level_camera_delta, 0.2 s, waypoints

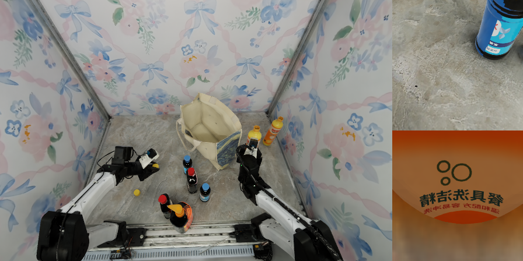R 260 701 432, 35 17 92, 94 -9 -34, 47. L -207 781 367, 65 67 38, 53 -3 -85, 31. Camera 918, -1 80 61, 100 1 0

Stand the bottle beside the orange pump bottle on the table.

R528497522509498504456 L500534509505504497469
